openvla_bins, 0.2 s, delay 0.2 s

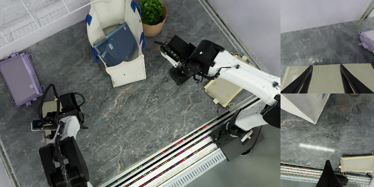R 144 -73 890, -12 11 99, 76 -63 16, 0. L -391 149 990, -81 31 50, -20 -95 25, 67. Camera 1010, 0 -26 -97

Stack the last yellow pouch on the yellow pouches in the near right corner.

128 128 128 128 128 128 0 139 133 128 125 132 139 181
